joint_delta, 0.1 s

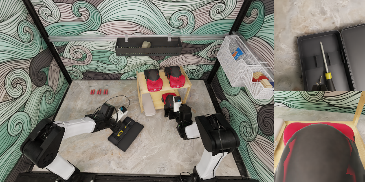R joints 10 102 28 54 -2 0, 421 -225 89, 92 20 -33, 20 -98 -1, 89. L joints -29 92 43 -7 11 13, 308 97 54, 40 -44 -81, -71 -70 3, 3. Camera -128 -43 859, 66 5 -75, 3 -100 -4

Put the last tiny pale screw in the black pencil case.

R504548545528518506482 L495527509510490506497
